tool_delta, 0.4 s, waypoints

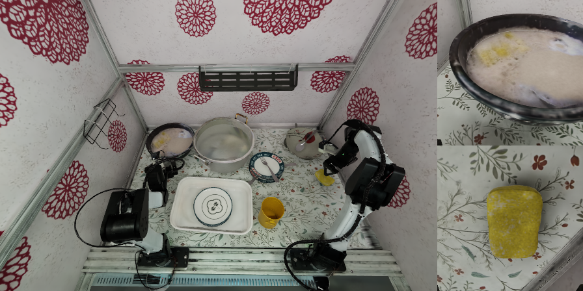R 527 738 467, -2 100 -3, 87 3 49, 94. L -299 748 519, -20 31 93, 97 -3 22, 94. Camera 857, -2 76 64, 100 2 0

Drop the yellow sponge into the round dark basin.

R514505597497521500500 L500500500
